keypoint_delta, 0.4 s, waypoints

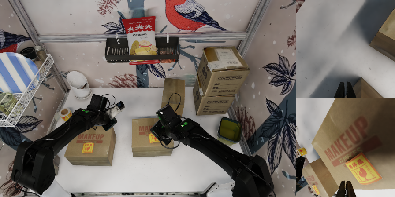R 23 727 400, -44 82 38, 63 58 -52, 0. L -195 759 500, 28 83 48, 61 23 -76, 0. Camera 909, -1 76 65, 100 1 0

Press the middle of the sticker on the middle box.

R495502501503504496503503495 L544537461531504444548505452
